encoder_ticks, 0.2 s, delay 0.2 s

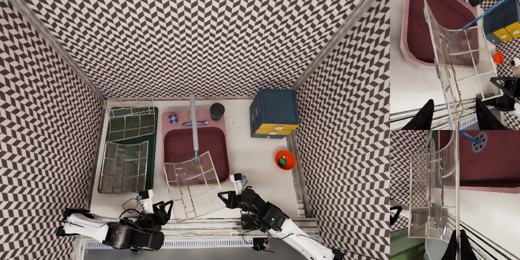R joints 50 37 32 -32 -15 62, 127 -86 179, 29 76 -58, 6 -62 -78, 2. L joints -101 39 55 -75 -44 -103, 93 152 245, 60 -49 -63, 4 -77 63, 51. Camera 89 27 1150, 35 0 -94, -1 -100 0
2616,2468,2410,1688,1872,2753,2,901,2490,2671,1196,1553,874,51

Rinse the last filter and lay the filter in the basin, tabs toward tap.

2657,2474,2433,1724,2002,2824,0,980,2475,2660,1260,1583,937,52
